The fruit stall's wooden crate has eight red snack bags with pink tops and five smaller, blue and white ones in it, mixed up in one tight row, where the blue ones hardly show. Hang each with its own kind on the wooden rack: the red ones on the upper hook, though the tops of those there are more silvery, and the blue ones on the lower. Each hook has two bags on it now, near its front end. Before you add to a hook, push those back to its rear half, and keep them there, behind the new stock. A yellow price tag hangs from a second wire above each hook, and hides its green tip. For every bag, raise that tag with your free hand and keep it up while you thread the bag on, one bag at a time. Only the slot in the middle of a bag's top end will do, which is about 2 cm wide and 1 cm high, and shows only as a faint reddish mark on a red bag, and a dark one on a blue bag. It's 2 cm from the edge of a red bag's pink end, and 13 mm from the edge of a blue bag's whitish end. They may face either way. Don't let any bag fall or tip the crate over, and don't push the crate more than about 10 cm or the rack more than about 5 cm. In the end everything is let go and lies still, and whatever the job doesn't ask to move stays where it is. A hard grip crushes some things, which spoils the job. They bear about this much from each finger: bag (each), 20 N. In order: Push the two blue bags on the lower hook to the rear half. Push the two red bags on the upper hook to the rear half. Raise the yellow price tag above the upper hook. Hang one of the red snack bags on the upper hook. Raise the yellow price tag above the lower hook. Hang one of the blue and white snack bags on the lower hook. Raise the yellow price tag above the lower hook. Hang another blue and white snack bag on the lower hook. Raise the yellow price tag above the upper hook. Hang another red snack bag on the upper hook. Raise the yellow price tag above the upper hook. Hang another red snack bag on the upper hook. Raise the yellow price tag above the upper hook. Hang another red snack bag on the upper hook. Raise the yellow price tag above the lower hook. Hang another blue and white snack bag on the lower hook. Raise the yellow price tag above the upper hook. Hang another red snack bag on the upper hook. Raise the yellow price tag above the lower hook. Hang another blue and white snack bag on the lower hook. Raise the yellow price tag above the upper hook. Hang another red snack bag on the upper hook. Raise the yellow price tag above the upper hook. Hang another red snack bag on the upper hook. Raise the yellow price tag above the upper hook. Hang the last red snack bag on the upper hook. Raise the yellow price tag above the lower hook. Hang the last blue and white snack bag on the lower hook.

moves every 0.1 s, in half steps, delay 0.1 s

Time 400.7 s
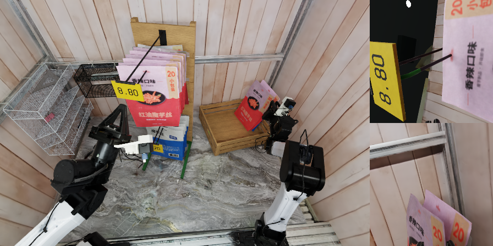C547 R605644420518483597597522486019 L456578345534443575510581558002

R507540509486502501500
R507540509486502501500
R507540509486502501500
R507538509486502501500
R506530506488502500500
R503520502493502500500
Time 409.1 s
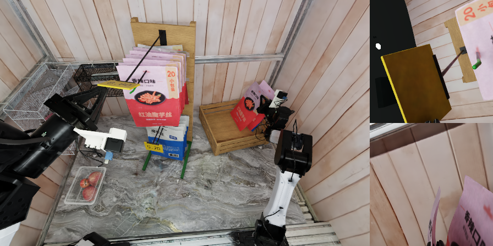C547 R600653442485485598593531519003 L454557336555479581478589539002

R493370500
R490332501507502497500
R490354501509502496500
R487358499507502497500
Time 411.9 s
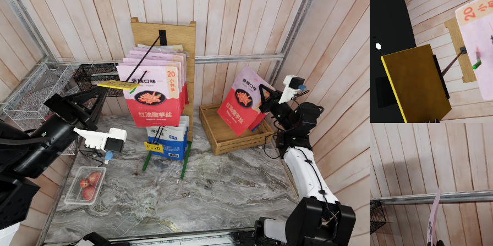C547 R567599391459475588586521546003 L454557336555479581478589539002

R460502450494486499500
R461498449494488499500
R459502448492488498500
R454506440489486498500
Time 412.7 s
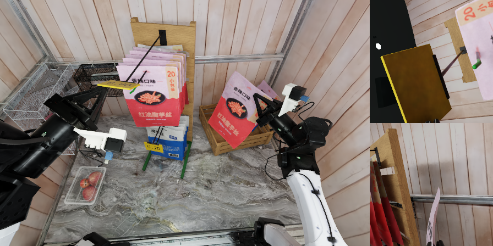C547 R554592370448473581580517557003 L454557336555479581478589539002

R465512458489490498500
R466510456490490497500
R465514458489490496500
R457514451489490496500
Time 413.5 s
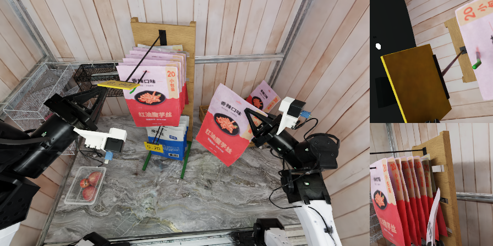C547 R541588349436473571570515569003 L454557336555479581478589539002

R453488451495490492500
R451476450500490493500
R457474458502492492500
R451478468501490491500
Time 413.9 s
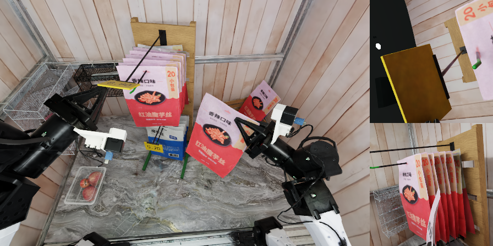C547 R529585336425473561560514579003 L454557336555479581478589539002

R447478475502488489500
R451474477503488490500
R442472484504486489500
R435476491505484487500
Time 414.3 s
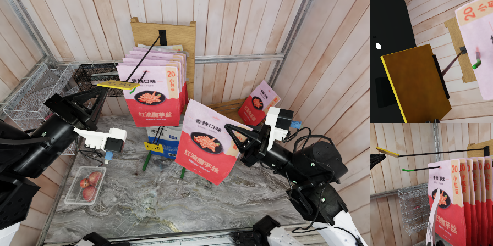C547 R522581329418473551550511586003 L454557336555479581478589539002

R434476493507482488500
R430474496509482489500
R425468493511480490500
R432466489510480492500
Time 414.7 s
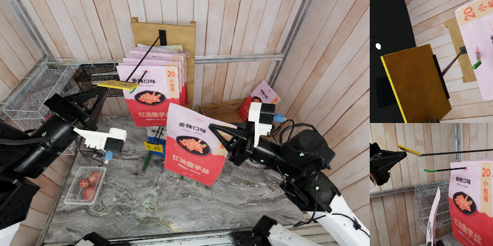C547 R511578326411476539538508592003 L454557336555479581478589539002

R429464497511484493500
R424470503511486493500
R432468501512488496500
R430470512511492497500
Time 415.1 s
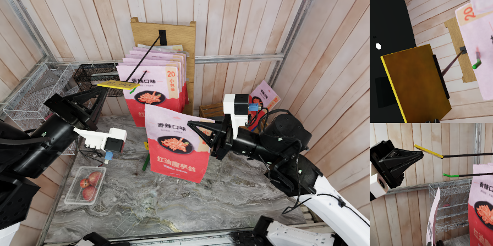C547 R498575326406479528528505596003 L454557336555479581478589539002

R427470521510496499500
R433468523509498501500
R430466528510500503500
R433466530510502503500
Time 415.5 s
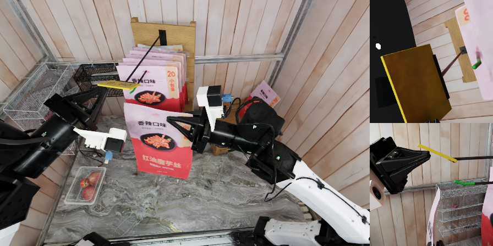C547 R486574329404482523523505597003 L454557336555479581478589539002

R436462529511504504500
R455466520511504504500
R464470518511504504500
R468470514510504506500
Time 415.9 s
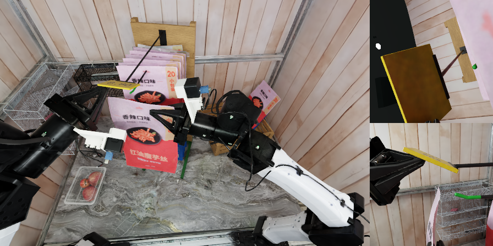C547 R476572333404483523523505597003 L454557336555479581478589539002

R466468514510504506500
R467474513510502503500
R471478513510502503500
R477478512510502503500
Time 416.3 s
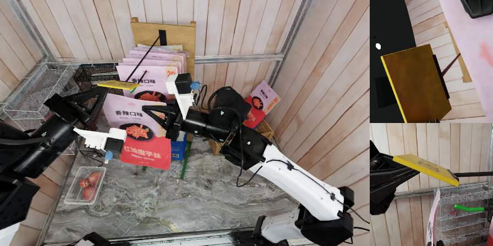C547 R472570335405482524523505597003 L454557336555479581478589539002

R478480510510502503500
R477478507510502503500
R477476507510502503500
R481478505510502503500
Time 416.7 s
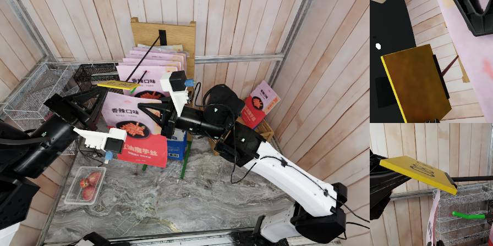C547 R469570336405482524523504597003 L454557336555479581478589539002

R486482503510502503500
R491484504508502502500
R492484502508502502500
R492484502508502502500
R492486502508502502500
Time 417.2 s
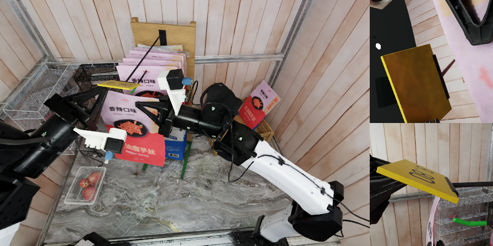C547 R468569337405481524524504597003 L454557336555479581478589539002

R493490503506502501500
R496494502
R497494501
R501494498
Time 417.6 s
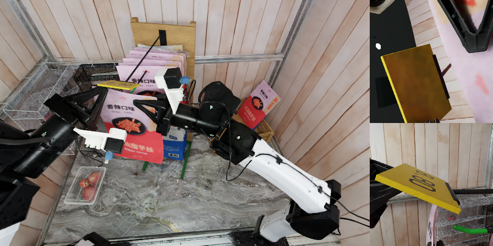C547 R467568337405481524524501597003 L454557336555479581478589539002

R501496498
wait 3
R504500505
R505500510500502500500
R508500514
R508500514500504500500
R510500518
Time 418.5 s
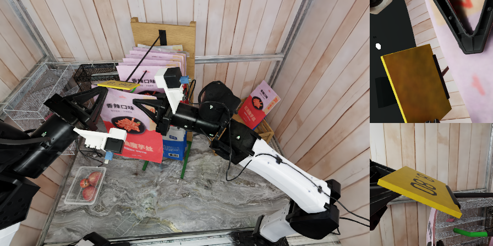C547 R467567337405480524525501597003 L454557336555479581478589539002

R510500518500504500500
R511500521500506500500
R511500521
R512500519
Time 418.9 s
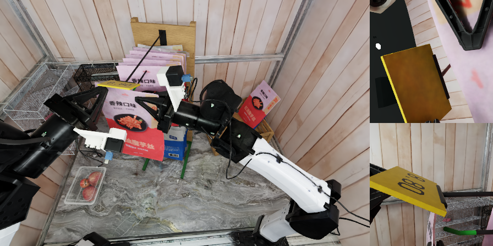C547 R468567339406480526527501596003 L454557336555479581478589539002

R513502522500506500500
R511502521
R509504517500504500500
R509506520
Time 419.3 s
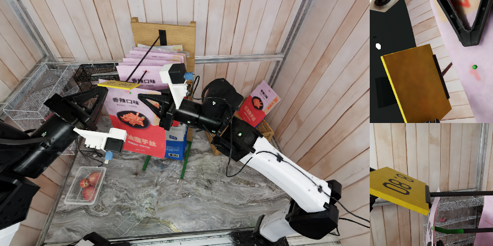C547 R470567342406479529529501596003 L454557336555479581478589539002

R509508520498504499500
R510508522
R508508521498506499500
R508508519498506499500
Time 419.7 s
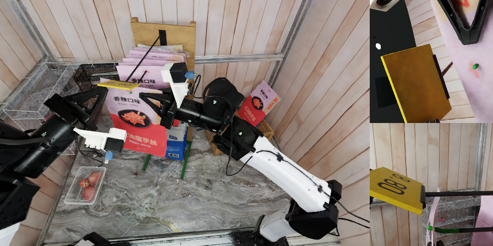C547 R470567343406479529529500596003 L454557336555479581478589539002

R508508519498506499500
R508508519498506499500
R506508517498506499500
R507508516498506499500
R505506515
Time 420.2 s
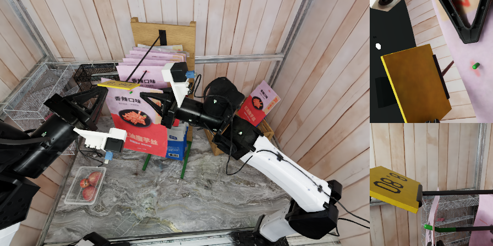C547 R470567343407480529530500595003 L454557336555479581478589539002

R503506511
R501504503
R495504492
R495504490
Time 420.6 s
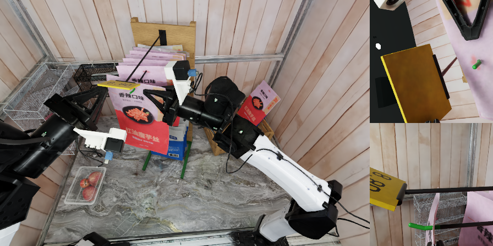C547 R472568347408480533534501594003 L454557336555479581478589539002

R495504490
R498502492
R498502492
R498502492
R498502492
R500500493
R500500493
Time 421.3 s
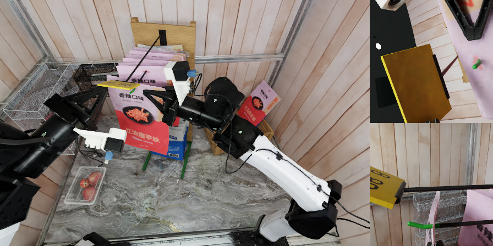C547 R472568347408480533534501594003 L454557336555479581478589539002

R499500495
R500498496
hold
hold
hold
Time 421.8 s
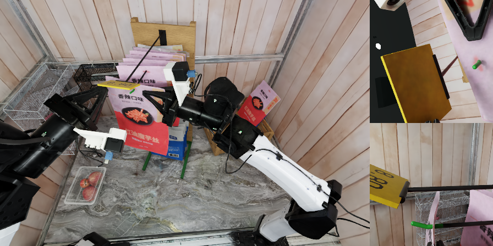C547 R471568346407480532533501595003 L454557336555479581478589539002

hold
R507500520500494500500 L499506502504498493500
R509500543500488500500 L499512502507498485500
R513500564500484504500 L500520507507496481500
R514500581500486507500 L500512504508496475500
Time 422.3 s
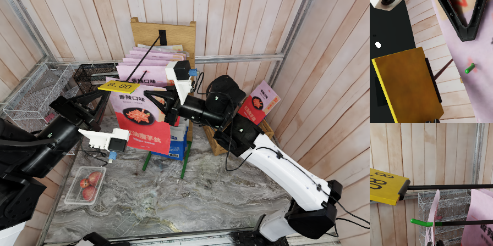C547 R473568348406480529529500596003 L455560337554478581479590539002

R509504582502486513500 L496498500512496472500
R509500578504488516500 L493496500513496470500
R505500554502492513517 L492498505516496470500
R501498533501494510517 L494502506515496472500
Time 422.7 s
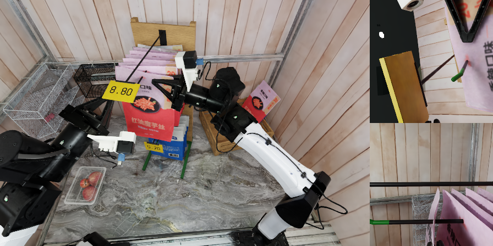C547 R476569361406475525526500597006 L455563338550469581488590542002

R496502514497496505510 L497504510515496472500
R490520520492498498500 L497502510517496471500
R515534518486498492500 L497502510516496473500
R543540514485500491500 L497502510517496475500
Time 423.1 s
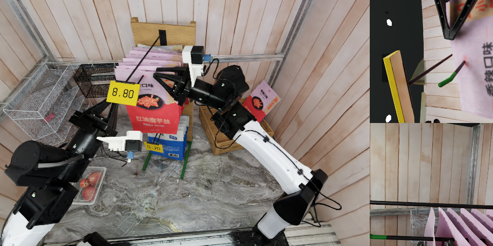C547 R478564361408467521524495597019 L456567341544460580497589546002

R561542506485500491500 L494498506516498477500
R578534495486500492500 L498502508514498480500
R580526487490498494500 L500510512513498482500
R572530489488498493500 L502514513512498484500
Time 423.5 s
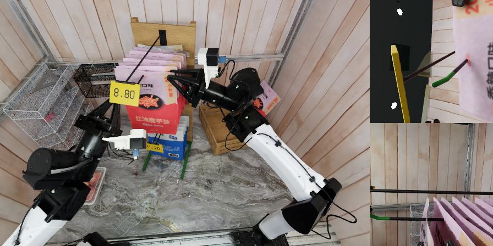C547 R489565360408468523525497597019 L455568342539450577504585553002

R567550510483504494500 L501522510510500487500
R561566527477508496500 L503524507507500488500
R558576539474512496500 L503528507506500490500
R560578548474516496500 L501528503505500491500
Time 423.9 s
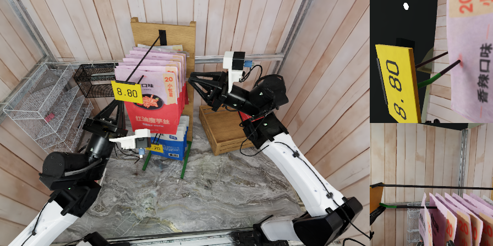C547 R502567358409467527529497596019 L456572345535445576508582556002

R561576550475518499500 L500532500503500495500
R563576550475520499500 L502538501
R542562539478514501500 L500530500
R544562540478514501500 L499516497
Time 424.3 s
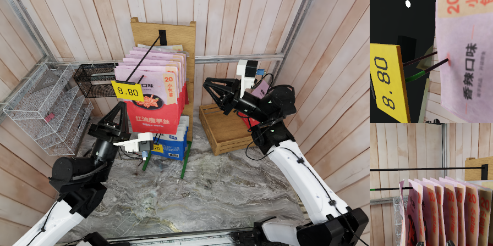C547 R513574364413468538539503592019 L456577345534443575509581557002

R550566544478516501500 L499504495
R564576552476522502500 L499504495
R548564545477516500500 L501508498
R547564542477516503500 L501510498
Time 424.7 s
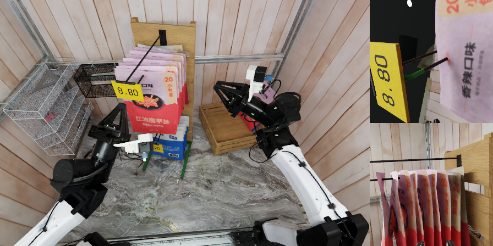C547 R522580368417469547547507588019 L456577345533442574510581558002

R553568544477518503500 L502510501
R567580552475522503500 L502508501
R552566545477518503500 L502504501
R551566542476518504500 L502504501
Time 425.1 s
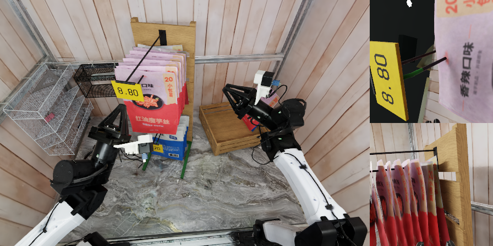C547 R530586373423470556555511583019 L456578345533442575510581558002

R556568543476520504500
R570578551475524506500
R557566546476520504500
R557568546477520507500
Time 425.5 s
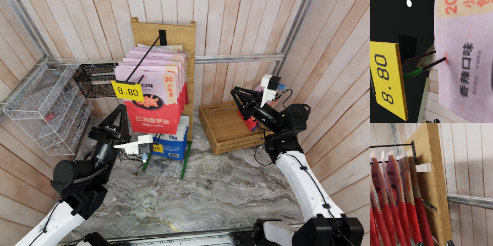C547 R539592376428471564562515577019 L456578345533442575510581558002

R562572549477522507500
R576586557474526508500
R561574550474522508500
R560576552474520508500
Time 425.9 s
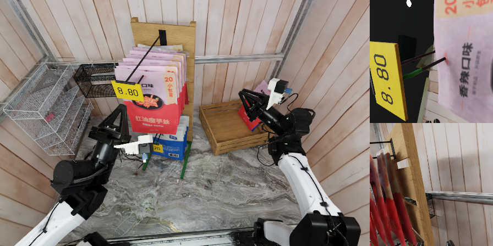C547 R547596380435472571569518570019 L456578345534443575510581558002

R567582556473522510500
R581596563472528509500
R565588555472522509500
R562586551473522510500
